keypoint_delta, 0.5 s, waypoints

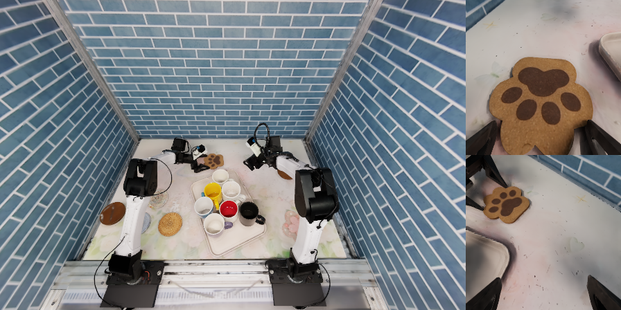R 101 692 551, -54 66 52, 70 1 72, 86. L -154 789 601, 83 52 22, 25 0 -97, 93. Camera 801, 1 77 64, 100 -1 0

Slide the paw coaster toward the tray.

R500500500498500496504500502 L566520493493512491483528497
